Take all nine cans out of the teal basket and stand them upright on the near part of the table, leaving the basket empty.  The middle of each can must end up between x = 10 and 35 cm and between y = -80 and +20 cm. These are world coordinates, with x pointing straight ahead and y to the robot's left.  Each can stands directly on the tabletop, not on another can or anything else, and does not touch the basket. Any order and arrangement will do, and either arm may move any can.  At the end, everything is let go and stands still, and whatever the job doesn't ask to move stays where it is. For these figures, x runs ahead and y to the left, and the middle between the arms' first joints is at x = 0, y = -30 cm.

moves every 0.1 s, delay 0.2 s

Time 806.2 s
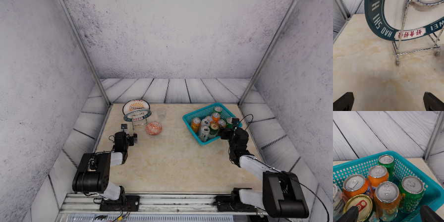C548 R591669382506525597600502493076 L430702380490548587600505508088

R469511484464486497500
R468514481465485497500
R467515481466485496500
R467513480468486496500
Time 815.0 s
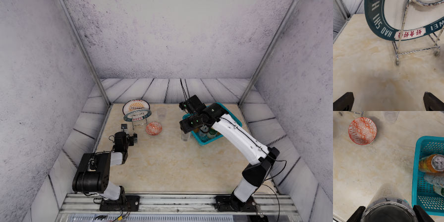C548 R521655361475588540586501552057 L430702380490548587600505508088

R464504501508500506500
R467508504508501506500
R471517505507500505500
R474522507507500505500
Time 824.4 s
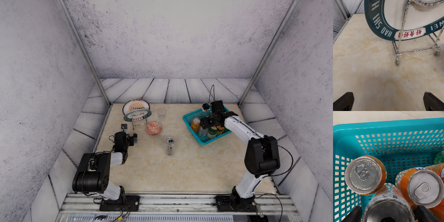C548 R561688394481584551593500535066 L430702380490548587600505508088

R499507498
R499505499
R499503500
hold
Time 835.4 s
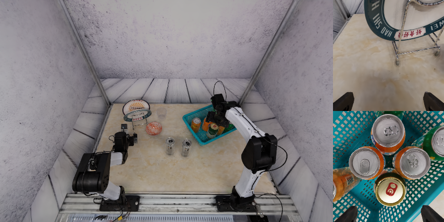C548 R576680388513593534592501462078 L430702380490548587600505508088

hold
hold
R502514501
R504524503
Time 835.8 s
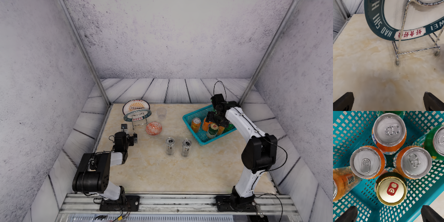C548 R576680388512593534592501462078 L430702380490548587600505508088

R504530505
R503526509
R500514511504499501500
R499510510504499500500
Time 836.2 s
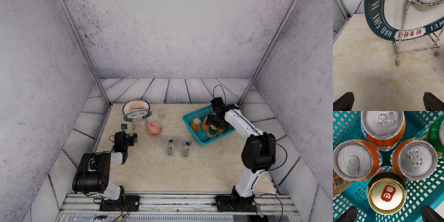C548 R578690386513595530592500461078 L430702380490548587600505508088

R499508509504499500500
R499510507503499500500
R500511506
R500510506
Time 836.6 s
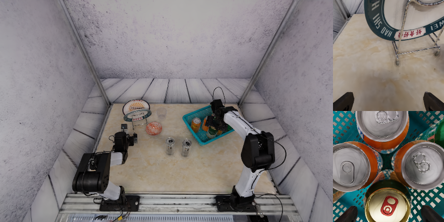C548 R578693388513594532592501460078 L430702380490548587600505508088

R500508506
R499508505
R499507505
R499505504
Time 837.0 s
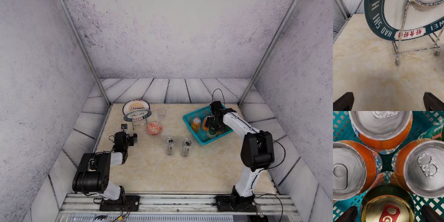C548 R578696388513594532592501460078 L430702380490548587600505508088

R499503504
R500501504
R500500503
R500500503
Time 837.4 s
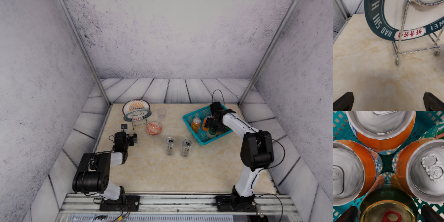C548 R578697389513594532592501460078 L430702380490548587600505508088

R500501502
hold
hold
hold
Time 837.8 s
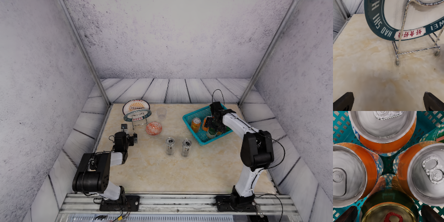C548 R578697389512593533592502461078 L430702380490548587600505508088

hold
hold
R500500500500500500495
R500500500500500500495
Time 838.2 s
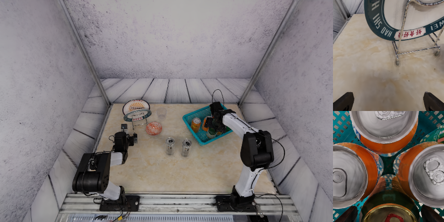C548 R578697389512593533592502461078 L430702380490548587600505508088

R500500500500500500490
R500500500500500500490
R500500500500500500490
R499500500500500500490
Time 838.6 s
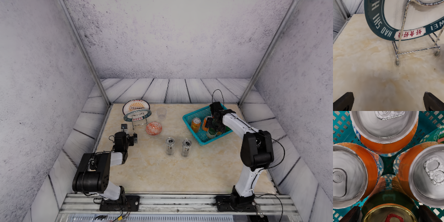C548 R578697389512593533592502461066 L430702380490548587600505508088

R499500500500500500495
R499500500500500500495
R497481499500499500495
R495462497500499500505
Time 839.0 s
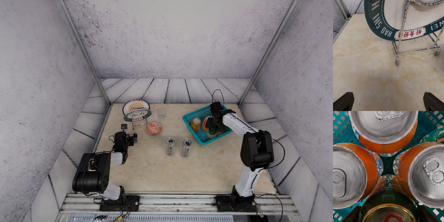C548 R578697389512593533592502461066 L430702380490548587600505508088

R495441497
R497422501503500500500
R498414502505501500500
R499416497503501500500
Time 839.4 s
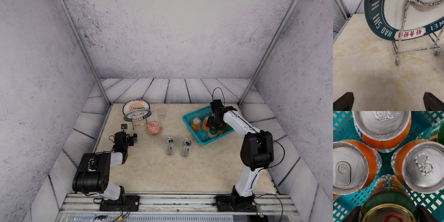C548 R578687389512594531592501461066 L430702380490548587600505508088

R503423490
R506427488
R518446477499502499500
R529463468
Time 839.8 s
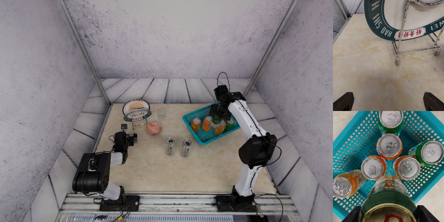C548 R577663391511593535592503462066 L430702380490548587600505508088

R535478462497502498500
R540478462
R538473465505500499500
R535471468508498500500
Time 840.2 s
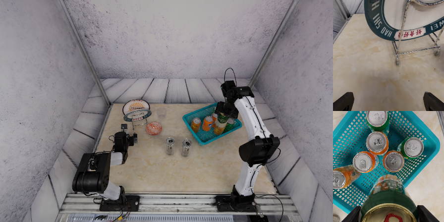C548 R587660384514595526591499458066 L430702380490548587600505508088

R534472473510498499500
R534475477510498499500
R533478479510497499500
R533484480510497499500
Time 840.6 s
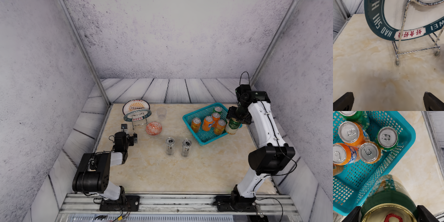C548 R599659373514596525590498457066 L430702380490548587600505508088

R532490480510497498500
R529493481510497498500
R525499487510497498500
R522505492511496497500
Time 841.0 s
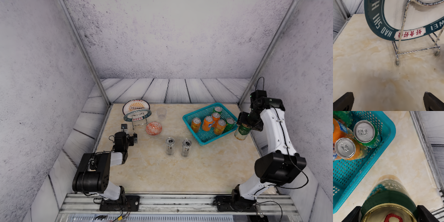C548 R611662364513596524590499456066 L430702380490548587600505508088

R520509495511496497500
R517514499511497497500
R516514503512497496500
R514515507513497496500
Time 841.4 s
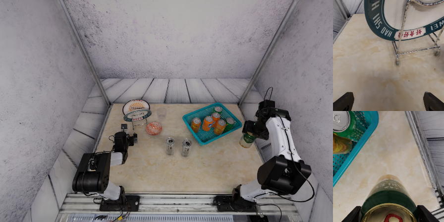C548 R618673357512597522590498456066 L430702380490548587600505508088

R512516509513498496500
R511516512513498495500
R510514513513499495500
R508501515513499495500
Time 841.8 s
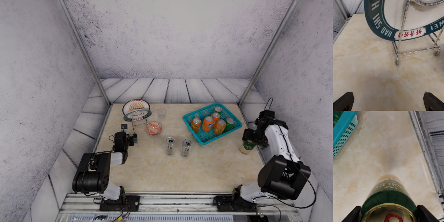C548 R621687354512597522590499457066 L430702380490548587600505508088

R508496516514499495500
R508494517513499495500
R507497515512499496500
R506495513510500496500
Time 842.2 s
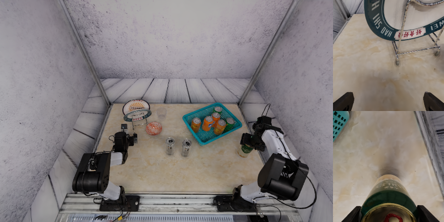C548 R622694355513596524590499457066 L430702380490548587600505508088

R506493514510500497500
R506492514510500497500
R505493513509500497500
R505494512508499497500
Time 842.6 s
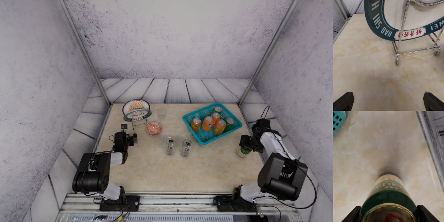C548 R622698355513596526590499457066 L430702380490548587600505508088

R504496511508499497500
R503498509506499498500
R502499506505500499500
R501499504504500499500
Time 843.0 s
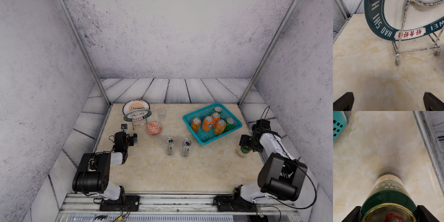C548 R623698357515594530591499458066 L430702380490548587600505508088

R501499503
R500499502
hold
hold
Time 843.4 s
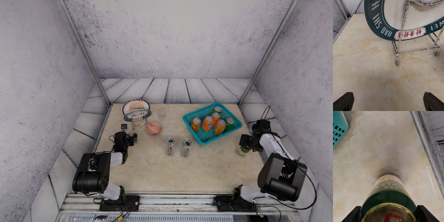C548 R623698358516593532591499458066 L430702380490548587600505508088

hold
hold
hold
hold
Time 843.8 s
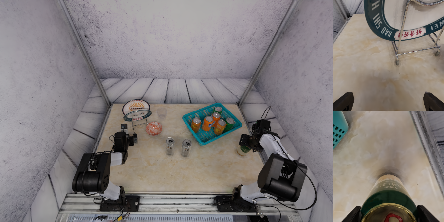C548 R623698358516593533591499458066 L430702380490548587600505508088

hold
hold
R500499500500500501516
R500499500500500501516
R499498501500500500511
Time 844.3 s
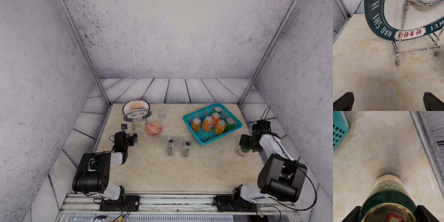C548 R623699358516593533591499458071 L430702380490548587600505508088

R500498501
R500498501
R501498500
R498479501
R496460502500499500500
R483447510501496500500
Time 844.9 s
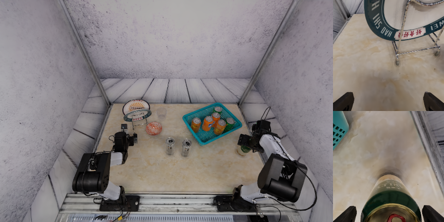C548 R623699358515593533591500458081 L430702380490548587600505508088

R469445515501493500500
R457464515499491500500
R457482511496492501500
R463494509495494501500
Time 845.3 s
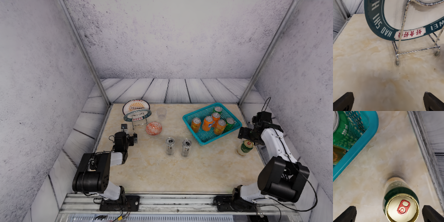C548 R616682365513592538594501466081 L430702380490548587600505508088

R466499513496494500500
R466500517497494500500
R466499519498493499500
R466497521499492499500
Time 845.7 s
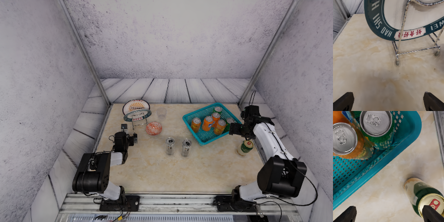C548 R602681369507593536597502477081 L430702380490548587600505508088

R466497522500492499500
R466498521500492499500
R466498521499491499500
R465498522499491498500
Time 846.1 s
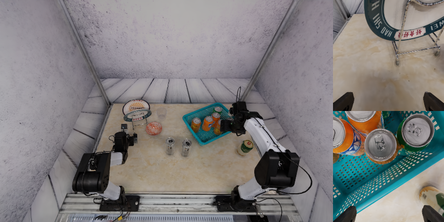C548 R590681376502593536599502488081 L430702380490548587600505508088

R466498522500491498500
R465499521500491498500
R465499521499491498500
R466499521499491498500
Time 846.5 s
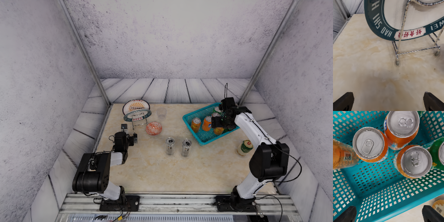C548 R577681383498593537600502500081 L430702380490548587600505508088

R465500521499492498500
R465501519499492498500
R467501518499493498500
R478501512499495498500
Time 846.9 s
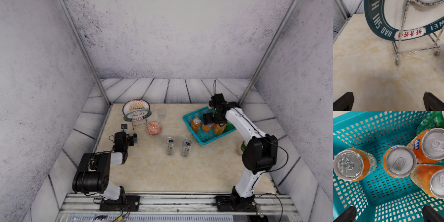C548 R565680391494593537599502510081 L430702380490548587600505508088

R483501510498497498500
R486501508498498498500
R484501509
R485503506498498498500
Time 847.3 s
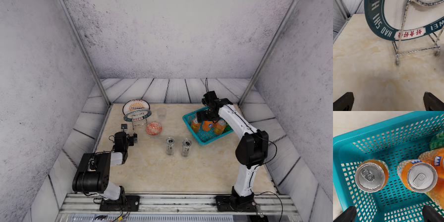C548 R558680395493593537599502515081 L430702380490548587600505508088

R488504505
R492503505
R493503504
R493503504499500498500
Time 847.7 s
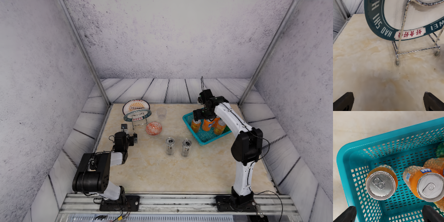C548 R553680398492593536598502518081 L430702380490548587600505508088

R492503504
R493503504
R495503503
R498504501
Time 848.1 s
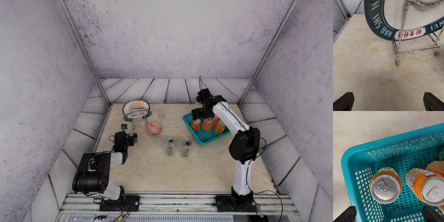C548 R550680399491593536598502520081 L430702380490548587600505508088

R500504500
R500503501
R500503501
R500503501
R500503500
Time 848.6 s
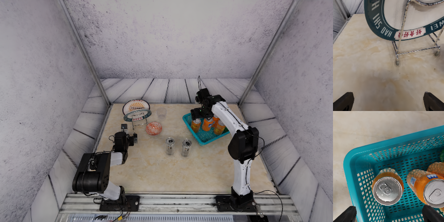C548 R550680399492593536598501519081 L430702380490548587600505508088

R500502500
hold
hold
hold
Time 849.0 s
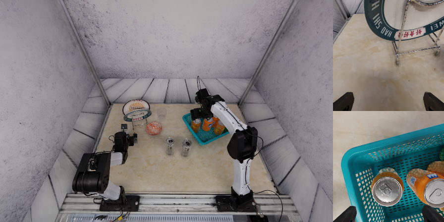C548 R550681399493593535598500518081 L430702380490548587600505508088

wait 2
R498513503500499501495
R497524505500500501495
R496532506500499501495
R496533506
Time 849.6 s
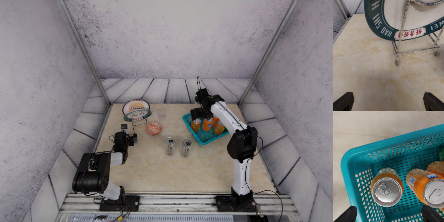C548 R550682400493593535598500518077 L430702380490548587600505508088

R496522506
R496516506
R496514505
R497515504
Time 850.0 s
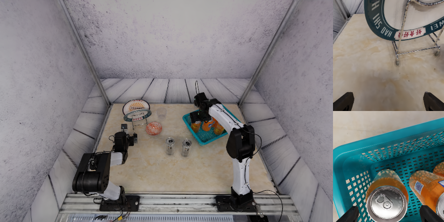C548 R550690400494594534598500518075 L430702380490548587600505508088

R497515502
R497515502
R498515501
R498515501
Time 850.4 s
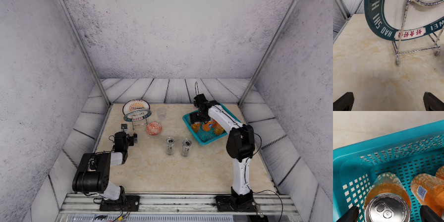C548 R549693401493593535598500518075 L430702380490548587600505508088

R498514501
R498511501
R498509500
R498507500
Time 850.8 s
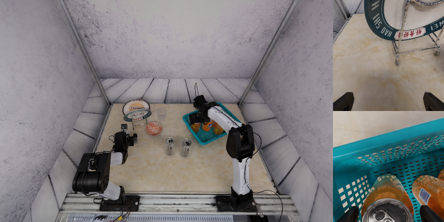C548 R549695401493593535598500518075 L430702380490548587600505508088

R498507499
R498507499
R498507499
R499506499
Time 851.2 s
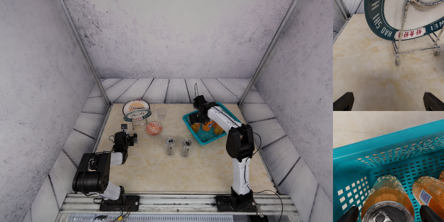C548 R549695402493593536598500518075 L430702380490548587600505508088

R499504499
R499502500
hold
hold
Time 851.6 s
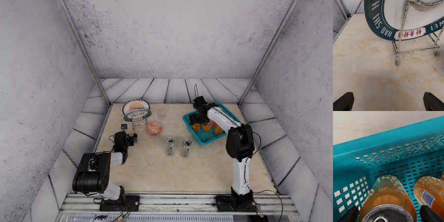C548 R549697402493593535598500518075 L430702380490548587600505508088

hold
hold
R500500499500500499495
R500500499500500499495
R501500499500500499490
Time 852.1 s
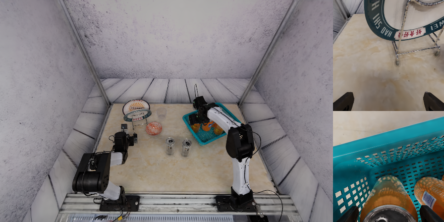C548 R549697402493593535598501519073 L430702380490548587600505508088

R500500499500500500490
R500500499500500500490
R500500499500500500490
R500500499500500500495
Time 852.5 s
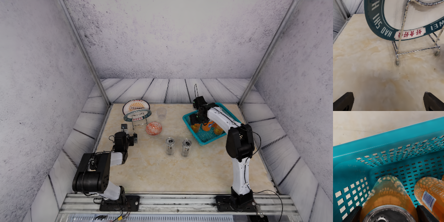C548 R549697402493593535598501519065 L430702380490548587600505508088

R500500499500500500495
R501483498500500500495
R501465496500500500505
R504446491
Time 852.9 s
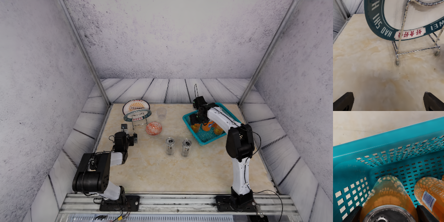C548 R549697402493593535598501519065 L430702380490548587600505508088

R505428491
R508420485505500502500
R513418476505500502500
R512434477504500501500
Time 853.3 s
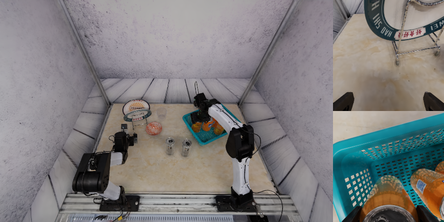C548 R550687399494595531598500519065 L430702380490548587600505508088

R515434469506499502500
R517434464507499502500
R520439456507499502500
R521445454507499502500
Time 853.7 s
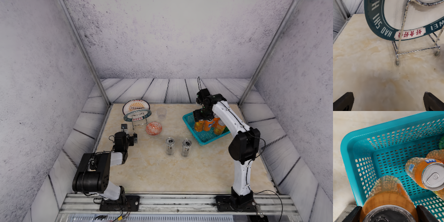C548 R553676390495595529598500520065 L430702380490548587600505508088

R519456459507499502500
R518466460506499502500
R518472462506499502500
R518474463506500502500
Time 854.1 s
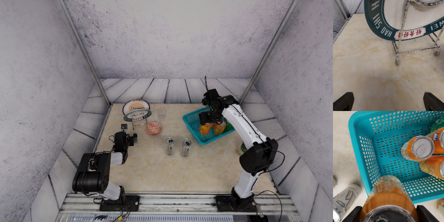C548 R557666376494595530598499521065 L430702380490548587600505508088

R519474463507500503500
R519475463508500503500
R518477464508499503500
R517483465508499502500
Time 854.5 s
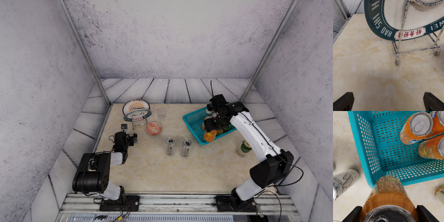C548 R563665363494595529598500522065 L430702380490548587600505508088

R516489464507499502500
R515493467506499502500
R514499472507499503500
R513506476508500503500
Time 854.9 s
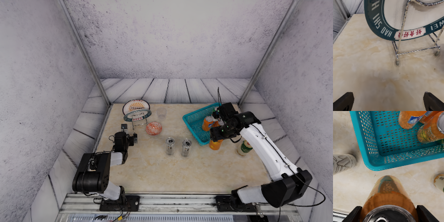C548 R568666349494595529597499524065 L430702380490548587600505508088

R511510479508500503500
R508514486508499503500
R505516494510499503500
R503517499510499503500
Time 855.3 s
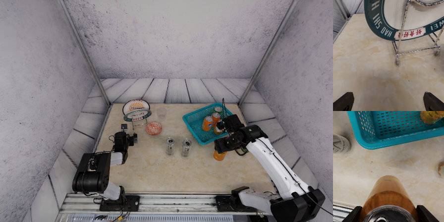C548 R572675338494596527597500524065 L430702380490548587600505508088

R502520503510499503500
R501518508511500503500
R500517511511500503500
R498504514511500504500
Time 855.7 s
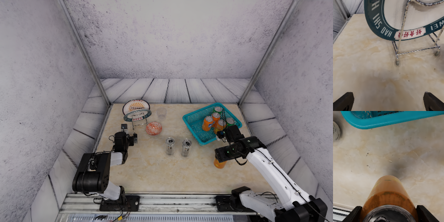C548 R574687333494596526597499525065 L430702380490548587600505508088

R497499516512500504500
R497497517512501504500
R497500515511501503500
R498498513509501503500
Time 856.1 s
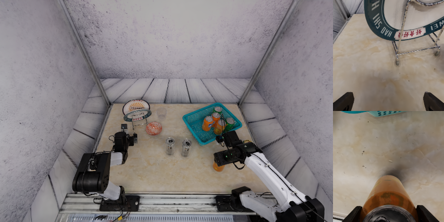C548 R574694333493596528597500525065 L430702380490548587600505508088

R498495514509501503500
R497493515509501503500
R498493514509501503500
R498495512508501503500
